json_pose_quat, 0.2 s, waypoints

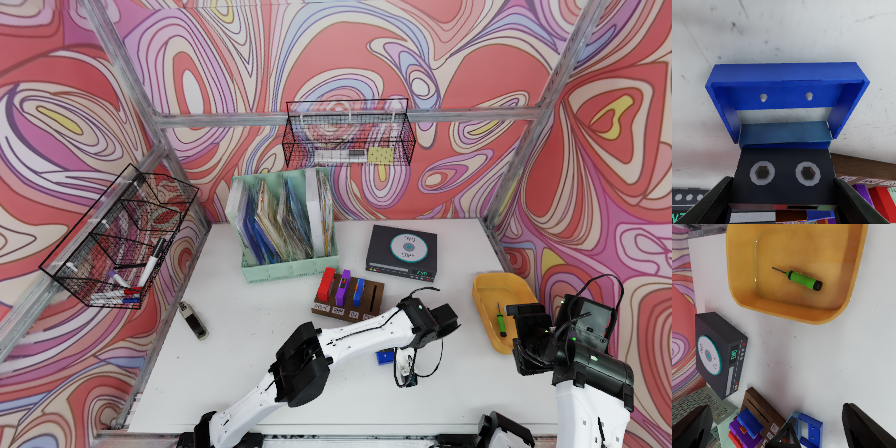R 197 -370 205, 61 -5 -79, -79 -9 -60, 86. L 250 -116 61, 39 15 -91, -20 98 8, 66. Camera -89 3 843, 70 3 -71, 1 -100 -3
{"right": {"position": [0.197, -0.370, 0.205], "rotation": [0.199, -0.693, 0.644, -0.256], "gripper": 0.086}, "left": {"position": [0.250, -0.116, 0.061], "rotation": [0.206, -0.091, 0.972, 0.060], "gripper": 0.066}}

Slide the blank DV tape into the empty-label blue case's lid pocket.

{"right": {"position": [0.196, -0.369, 0.205], "rotation": [0.200, -0.693, 0.644, -0.256]}, "left": {"position": [0.255, -0.124, 0.055], "rotation": [0.215, -0.090, 0.972, 0.028], "gripper": 0.025}}
